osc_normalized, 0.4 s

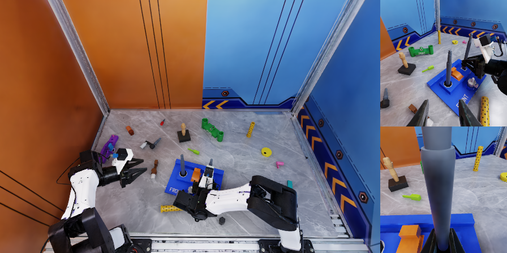R 269 -21 85, 93 -26 -26, -27 -96 -4, 13. L 246 243 205, 45 -86 -25, -88 -47 0, 40. Camera -135 49 872, 66 1 -75, 1 -100 -1

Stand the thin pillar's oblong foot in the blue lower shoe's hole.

[-0.001, -0.003, -0.020, -0.003, 0.009, -0.006, 1.00, 0.000, 0.000, 0.000, 0.000, 0.000, 0.000, 0.12]
